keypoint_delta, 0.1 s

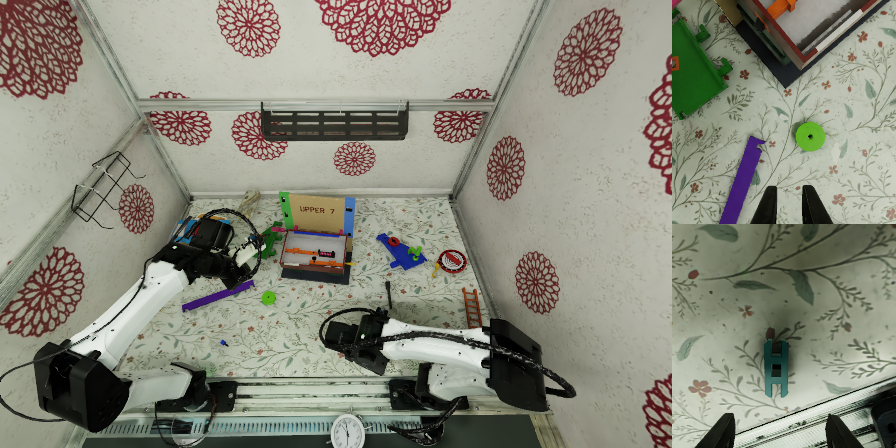R 82 816 214, 7 99 15, 91 0 -41, 51. L -254 700 407, 29 88 37, 68 9 -73, 15. Camera 879, 0 77 64, 100 0 0

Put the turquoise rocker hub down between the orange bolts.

R499520502501499500493501504 L500500500497500503503500497
